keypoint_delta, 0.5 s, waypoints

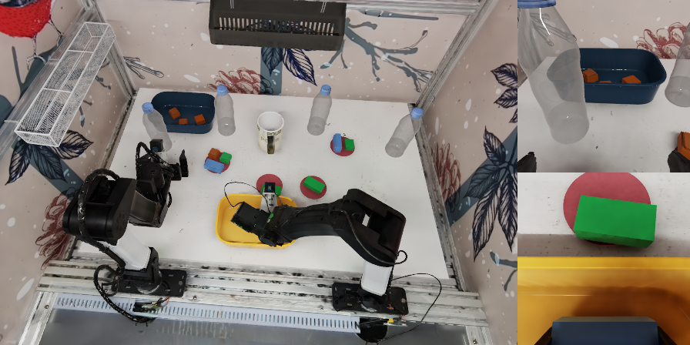R 36 917 414, 2 78 62, 100 1 -4, 63. L -280 830 586, -2 22 98, 100 2 1, 91. Camera 946, 1 85 53, 100 -1 0

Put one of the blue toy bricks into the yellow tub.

R499504498546497503465496505 L500500500
